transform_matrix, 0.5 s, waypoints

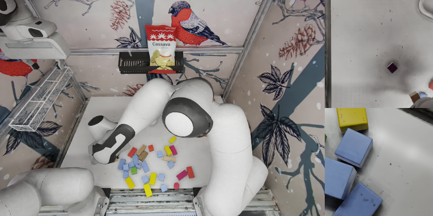R 191 208 90, -21 -7 -97, -47 88 4, 29. L 339 353 578, -3 0 -100, -1 -100 0, 78. Camera -120 -58 881, 65 0 -76, -1 -100 0
right matrix: -0.853 -0.475 -0.215 0.191 -0.471 0.879 -0.073 0.208 0.223 0.038 -0.974 0.090; gripper: 0.029
left matrix: 1.000 -0.015 -0.027 0.339 -0.015 -1.000 0.001 0.353 -0.027 -0.001 -1.000 0.578; gripper: 0.078

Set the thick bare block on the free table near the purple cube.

right matrix: -0.727 -0.669 -0.157 0.226 -0.654 0.744 -0.139 0.363 0.210 0.001 -0.978 0.083; gripper: 0.023
left matrix: 1.000 -0.015 -0.027 0.339 -0.015 -1.000 0.002 0.353 -0.027 -0.001 -1.000 0.578
